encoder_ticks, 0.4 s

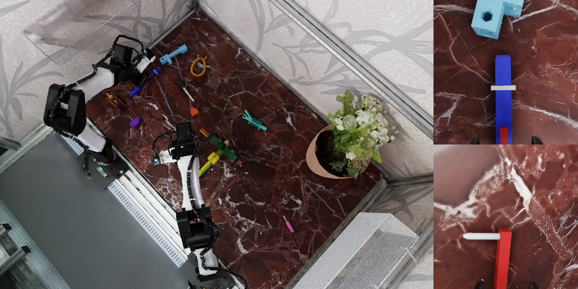R joints 56 123 96 -51 -17 -95, 217 103 54, -12 33 -94, 47 85 24, 30. L joints 28 95 52 -20 12 22, 347 447 46, 49 2 -87, 4 -100 0, 36. Camera 179 -152 1166, 15 15 -98, 71 -70 0
2687,3444,3140,1470,1859,963,30,2365,3134,2645,1823,2182,2302,36

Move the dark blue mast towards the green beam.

2687,3444,3140,1470,1859,963,30,2350,3196,2658,1876,2170,2282,37
